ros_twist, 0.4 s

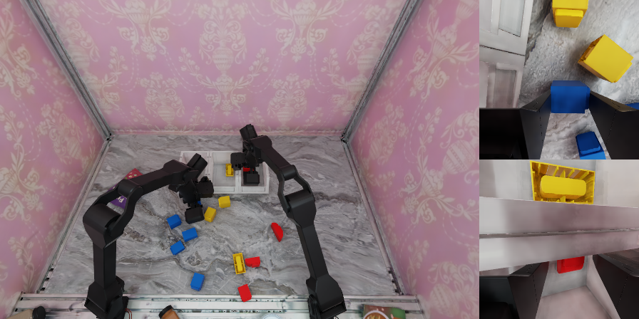R 525 -99 27, 32 14 -94, 95 2 32, 56. L 338 97 26, 3 -13 -99, -97 -24 0, 38. Camera -121 -64 880, 63 0 -78, 1 -100 0

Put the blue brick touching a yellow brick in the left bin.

right_twist: {linear: {x: -0.014, y: -0.003, z: 0.062}, angular: {x: 0.00, y: 0.00, z: 0.00}}
right_gripper: {position: 0.055}
left_twist: {linear: {x: 0.003, y: 0.002, z: 0.081}, angular: {x: 0.00, y: -0.02, z: -0.01}}
left_gripper: {position: 0.000}
